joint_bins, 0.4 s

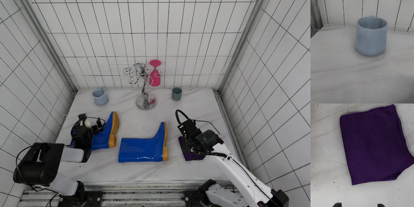R joints 31 60 56 -68 17 29, 204 -239 167, 40 -10 -91, -4 -99 9, 30. L joints -4 90 18 58 -14 -5, 386 323 116, 95 19 -23, 20 -98 4, 93. Camera -122 -60 882, 64 0 -77, -1 -100 0

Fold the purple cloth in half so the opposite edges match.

133 142 115 149 137 123 82 128 128 128 128 128 128 255
